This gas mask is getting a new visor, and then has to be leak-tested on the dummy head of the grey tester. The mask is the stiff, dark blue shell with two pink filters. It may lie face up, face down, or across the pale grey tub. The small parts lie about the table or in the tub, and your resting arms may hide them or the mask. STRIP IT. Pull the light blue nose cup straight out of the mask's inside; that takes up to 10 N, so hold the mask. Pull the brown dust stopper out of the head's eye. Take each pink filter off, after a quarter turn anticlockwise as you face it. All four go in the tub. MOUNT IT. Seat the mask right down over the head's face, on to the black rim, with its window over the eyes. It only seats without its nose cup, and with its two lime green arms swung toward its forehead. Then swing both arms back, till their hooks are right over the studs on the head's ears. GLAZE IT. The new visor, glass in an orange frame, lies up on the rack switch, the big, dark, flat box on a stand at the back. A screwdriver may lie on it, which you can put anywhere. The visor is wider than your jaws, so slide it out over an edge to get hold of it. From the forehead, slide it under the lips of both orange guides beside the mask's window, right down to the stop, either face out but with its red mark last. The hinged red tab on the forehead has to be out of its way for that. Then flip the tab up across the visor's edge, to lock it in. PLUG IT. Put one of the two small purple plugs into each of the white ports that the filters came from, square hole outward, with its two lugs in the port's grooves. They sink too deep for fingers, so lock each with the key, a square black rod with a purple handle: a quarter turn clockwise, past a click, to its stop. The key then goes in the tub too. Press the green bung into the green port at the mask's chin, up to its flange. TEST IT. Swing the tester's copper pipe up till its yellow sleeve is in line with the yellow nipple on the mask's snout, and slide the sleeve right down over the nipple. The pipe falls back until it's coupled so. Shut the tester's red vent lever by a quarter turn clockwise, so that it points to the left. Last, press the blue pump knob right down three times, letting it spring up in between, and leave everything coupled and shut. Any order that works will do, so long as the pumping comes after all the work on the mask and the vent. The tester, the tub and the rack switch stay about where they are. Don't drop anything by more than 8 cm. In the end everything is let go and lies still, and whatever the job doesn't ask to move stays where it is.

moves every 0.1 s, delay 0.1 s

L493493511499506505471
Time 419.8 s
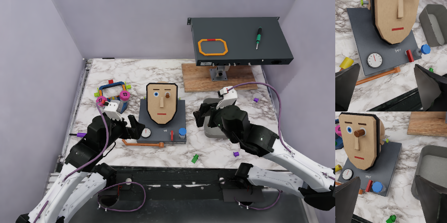C560 R537669348466536587594519529090 L464682339545540579588464468091

L486486522497511509471
L488485521498512509479
L493484521498520510500
L498487515498528512500
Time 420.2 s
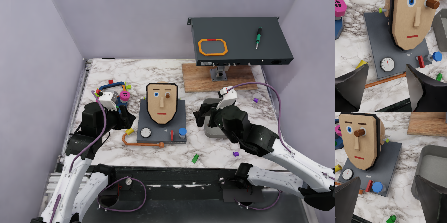C560 R537669348466536587594519529090 L457680348540548578591469473062

L490486521498529514500
L485487528499529515500
L488499526497531515500
L488503522497532515500
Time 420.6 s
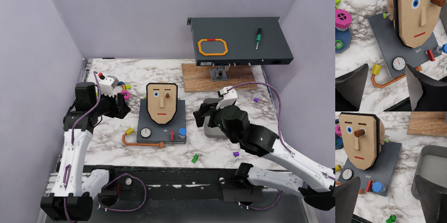C560 R537669348466536587594519529090 L451677359547558566588478457062

L487505522498531515500
L485506522498530515500
L484512523497528515500
L483518522496527515500
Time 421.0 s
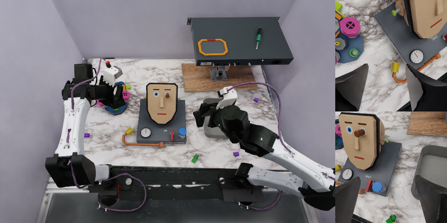C560 R537669348466536587594519529090 L446680370551570550577488438062

L489513511497521510500
L488515510498520510500
L486517512498520511500
L487514513498517510500
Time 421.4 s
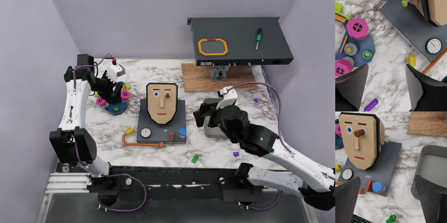C560 R537669348466536587594519529090 L441685377552577537565493424062

L484522516496517511500
L483527514495517511500
L484522513496515511500
L482526515496515511500
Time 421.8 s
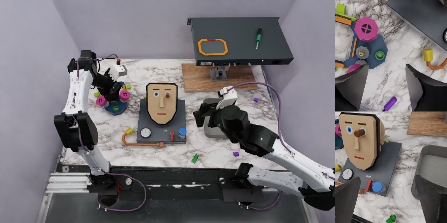C560 R537669348466536587594519529090 L437693385549583527553497415062

L483528514496515511500
L483527514496515511500
L487520508497512508500
L489517504497510507500
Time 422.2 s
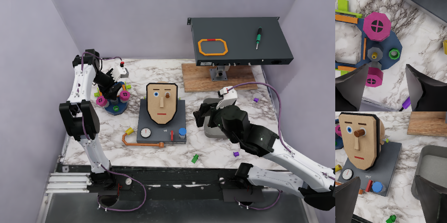C560 R537669348466536587594519529090 L433702392543588519542499409062

L491512502497509506500
L492511503498508506500
L493513503497508505500
L494512500496507504500
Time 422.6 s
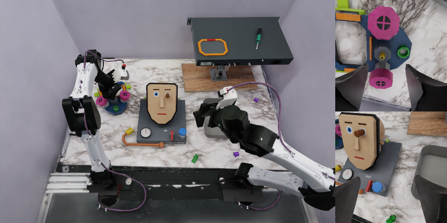C560 R537669348466536587594519529090 L430707395539591515535500407062

L495509500497506503500
L496507499497505503500
L497506498497505502500
L497506499497504502500
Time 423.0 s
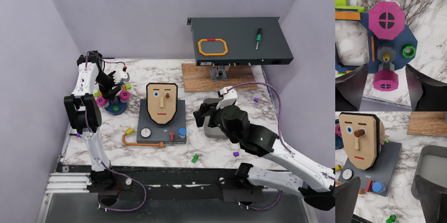C560 R537669348466536587594519529090 L428710396537592513531501405062

L497506498497504502500
L499504496497503502500
L500501495497503501500
L500499495497502500500
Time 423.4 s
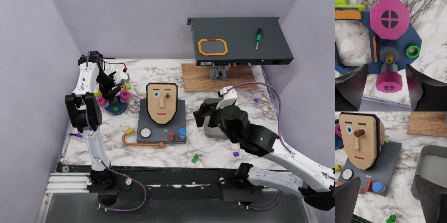C560 R537669348466536587594519529090 L427712397536593511529501404062

L500499495498502500500
L501499493497502500500
L502499493497502500500
L501499493497501500500
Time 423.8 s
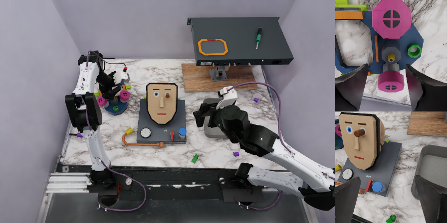C560 R537669348466536587594519529090 L427712398535593512529501404062

L500499495
L500500497
hold
hold
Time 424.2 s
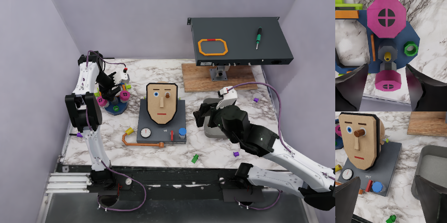C560 R537669348466536587594519529090 L427712397535593510528499404062

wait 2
L500502502
L500505502502500499500
L501507502
L501509501
L502511501
L502511502
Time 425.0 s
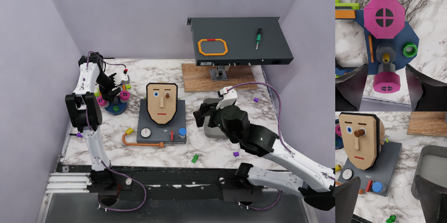C560 R537669348466536587594519529090 L427714396535593509528498404062

L502512502
L502511502
L501511503503500499500
L501511503503500499500
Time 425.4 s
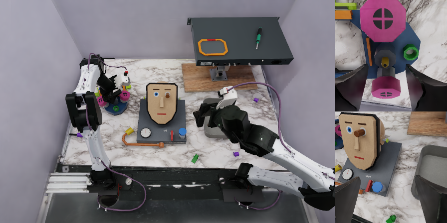C560 R537669348466536587594519529090 L427717396536593508528498404062

L502511503503500499500
L502510503503500499500
L502510503503500499500
L501509503503499499500
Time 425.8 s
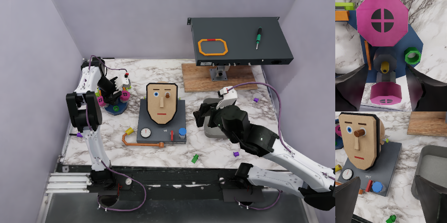C560 R537669348466536587594519529090 L427721396536593508528498404062

L502507502
L502507502
L502508501
L502506500501499499500
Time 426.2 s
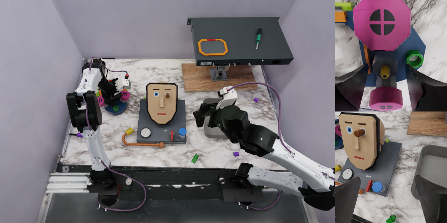C560 R537669348466536587594519529090 L427724396535593509528498404062

L502504500
L502501501
L501501501
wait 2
L502501501
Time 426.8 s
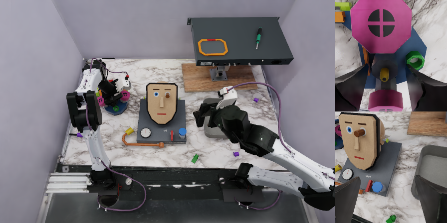C560 R537669348466536587594519529090 L427725396535593509528499404062

L502500500
L502499500
hold
hold
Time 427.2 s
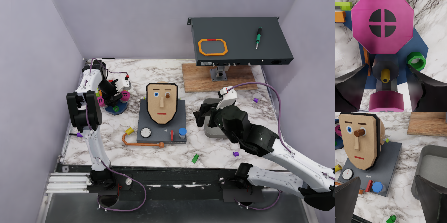C560 R537669348466536587594519529090 L427725396535593510528499404062

L502499499
L502499499
L502499499
L502499499
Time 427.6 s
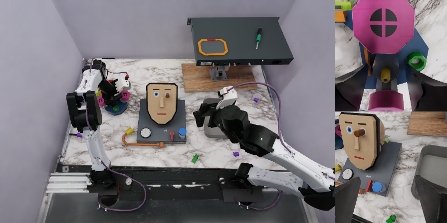C560 R537669348466536587594519529090 L427725396535593510529500404062

L502499499500501499460
L501499499500501499460
L501498500500501499468
L501498500500500500484
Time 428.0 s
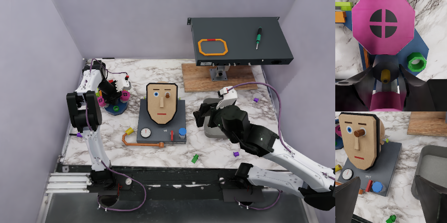C560 R537669348466536587594519529090 L427726396536593510529499404036

L501498500500500500484
L501498500500500500484
L500498500
L500498500
L500498501
L500498502
L500498502
L500498502
L500498502
L500498502
L500498501
L500498501
L500498502
L500498501
L500498502
L500498502
L500498502
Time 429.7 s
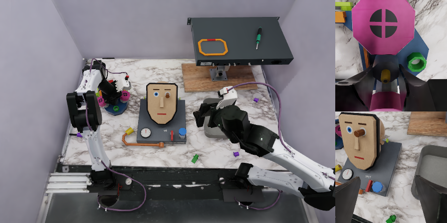C560 R537669348466536587594519529090 L427725396536593510529499404037

L500499502
hold
hold
R494496500498495505480 L500490499
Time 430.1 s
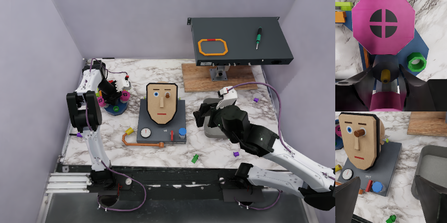C560 R537669348466536587594519529090 L427725395536593509529498404037

R489492499496490511480 L500480496
R483488498494485516485 L500470493
R479484498494482519500 L501463490
R474480496494479522500 L500458488
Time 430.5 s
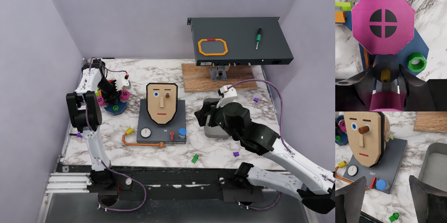C560 R536670349458539582591526534071 L427723395536593508529497404036

R471475495495478524500 L500453486
R472474494496479523500 L505453478506502496490
R473475494497480521500 L510455468509502493490
R475476493498482519500 L514460460511503489490
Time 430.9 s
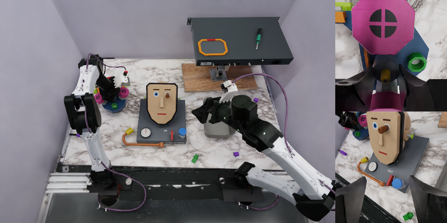C560 R531666348440535572578544543071 L428713392537592510529499404036

R477477495498483518500 L518463457511505487490
R478480496497484517500 L518467462512505486490
R479481497497484517500 L519471466513506485490
R480481497497484517500 L521473466513506484490
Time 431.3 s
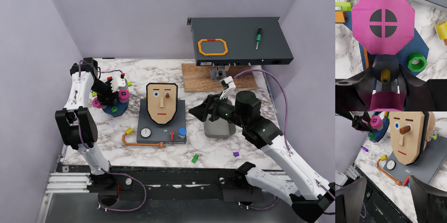C560 R526662347426528562564557551071 L433701379546587516527504404036

R481481496498484517500 L523471468514506484490
R483481496498485517500 L524470471515506484490
R483481496498485517500 L526469471515506483490
R483480496498485517500 L528470470514507482490
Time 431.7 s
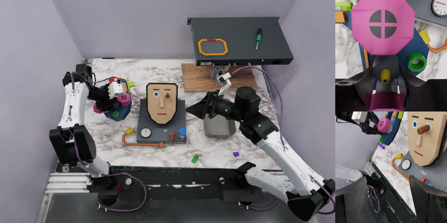C560 R522660347416521551550568554071 L437693369557579524525512404036

R484480497498485516500 L527472472513507482490
R485480497498485516500 L528471473513507481490
R486479496499485517500 L530470474514507480490
R487480496499486516500 L529472476513507480490
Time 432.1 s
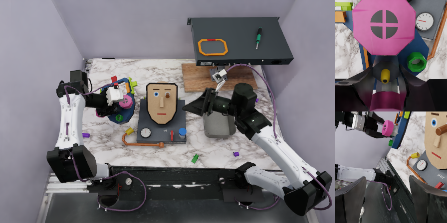C560 R517658347409512539534577554071 L443684359567568530523519405036

R487480495499485517500 L531470476514507480490
R488479496499485517500 L532468477514508479490
R490479496499487516500 L530470481513507480490
R490479496499486516500 L532467481514508478490
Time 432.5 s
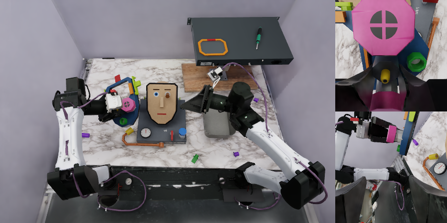C560 R513655347404501527516583553071 L450676351576555534522527406036

R490478495499486517500 L534466482514508477490
R491480495500487516500 L531469486513507478490
R490481495499487516500 L533465488515508478490
R490479493499486517500 L535461489516509478490
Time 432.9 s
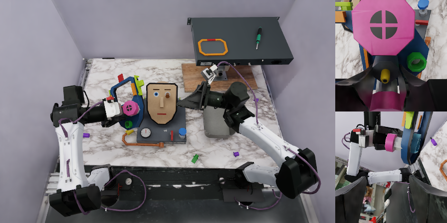C560 R509652348402489517499587549071 L456669344583541538525533409036

R492479493500487516500 L533463493515509480490
R491480492499486516500 L533459494516509479490
R491479490499486517500 L533456496517510479490
R492479489500487515500 L529460499517509482490
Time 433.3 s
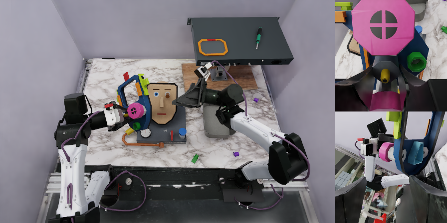C560 R506649348403476507482588544071 L465662338590523538528537411036

R496481490502491512500 L530455500518508483490
R501479491504495509500 L530451500520506483490
R504479492506497507500 L527454504520504484490
R502483495505499505500 L516463510518498488490
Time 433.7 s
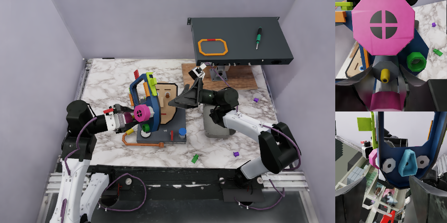C560 R504648347405468500471588539071 L475654332596505527523540411036

R501486497504499503500 L511465515517495489490
R500488498504500503500 L508468518516492490490
R500490499503500502500 L509471517516493490490
R500494499 L508474517515493490490
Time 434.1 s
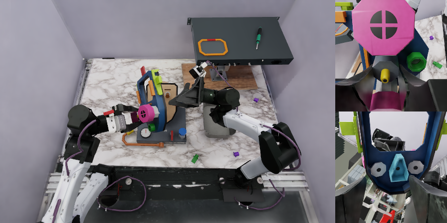C560 R504646346406466498468586541071 L480648330597496522522544413036

R500498500 L506476519514492490490
L504476520514491491490
L504476520513491491490
L504476519513491491490
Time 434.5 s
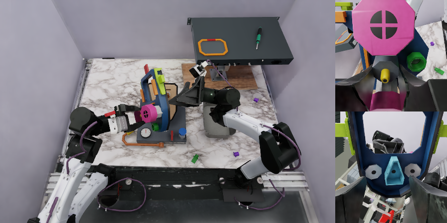C560 R504645346406465498468585542071 L483646330598491520522546414036

L504476518513491490490
L502478518513491491490
L500480518512490492490
L498481518511490493490
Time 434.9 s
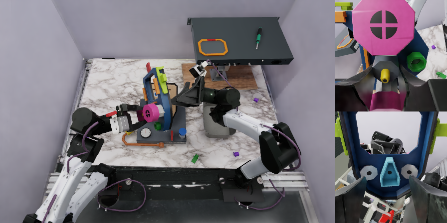C560 R504645346406465498468585542071 L484644330597489519522547414036

L498482518511490493490
L497482517511491493490
L497482517511491493490
L497482516511492494490
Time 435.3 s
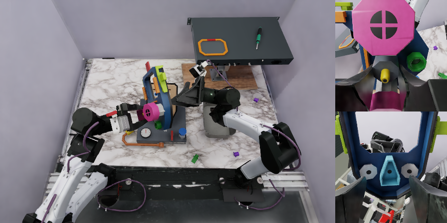C560 R504645346406465498468585542071 L485644331597488521524547415036

L497482513510493494490
L497481508510494495490
L497482503510496495490
L498484500509498497490
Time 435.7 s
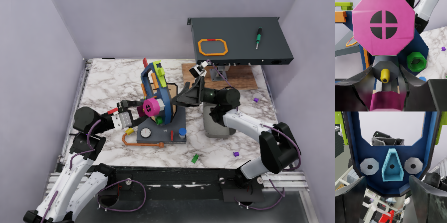C560 R504645346406465498468585542071 L484643335595485526530548418036

L499488498507500498490
L500493498505501499490
L500496497
L500498498
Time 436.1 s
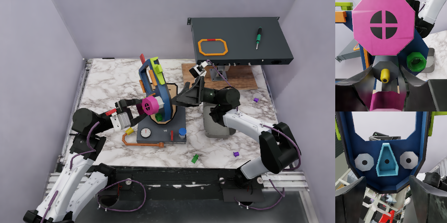C560 R504645346406465498468585541071 L484640335594481527533552421036

L500501498
L501503499
L501503499
L501503499
L501502499
L500502499
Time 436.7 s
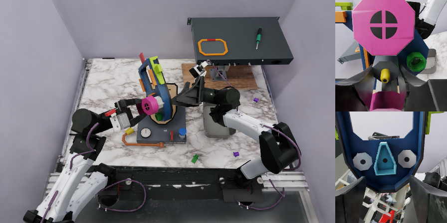C560 R504645346406465498468585541071 L484640335594480526533553422036

L500502499
hold
hold
L500502501
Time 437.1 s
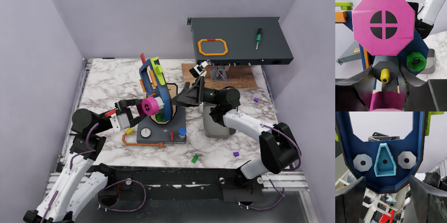C560 R504645346406465498468585542071 L484640334595480525532554422036

L500502501
R496497497502501503500
R492494494503501505500
R487493491503501505500
R484494490503502504500
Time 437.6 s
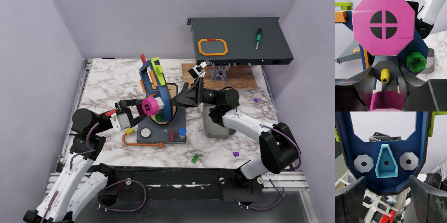C560 R503644345407464497466585541071 L484640334595481525532553421036

R485495493502502503500
R487496495501502502500
R489496498
R489496499
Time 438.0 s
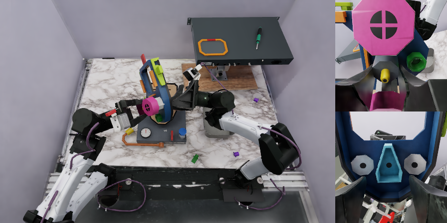C560 R498643341408462496464583543071 L484640335595481525532553421036

R490496499
R490496499
R492497499
R493497499
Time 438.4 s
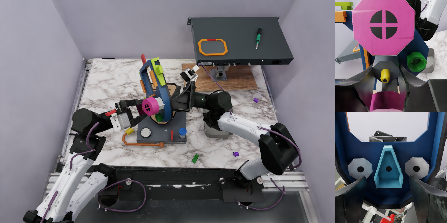C560 R495643340408462497464583543071 L484640335595481525532553421036

R493497498
R494496498
R496496498
R498496500
